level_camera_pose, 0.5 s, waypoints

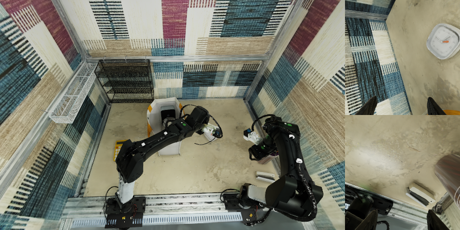R 423 716 307, 0 100 -1, 89 1 45, 59. L 174 653 481, 54 57 62, -28 81 -51, 58. Camera 883, -1 78 63, 100 1 0
R606679327500600499589501545059 L543663370554557562472581449058

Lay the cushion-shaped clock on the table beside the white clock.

R606679327500600499589501545060 L509653373551579534477550416048
